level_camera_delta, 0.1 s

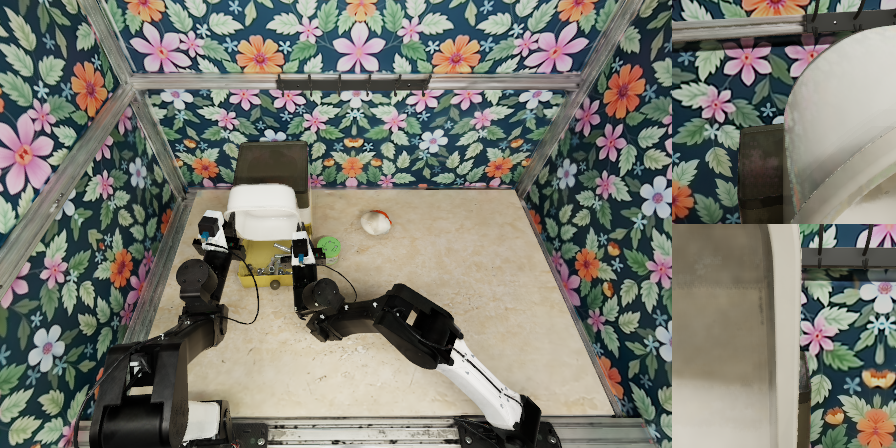R -81 665 523, -11 -34 93, 99 -2 11, 6. L -237 615 514, 12 -20 97, 99 8 -11, 5. Camera 884, 0 78 63, 100 0 0

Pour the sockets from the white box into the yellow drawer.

R490513491502493495494 L490514491495494496495
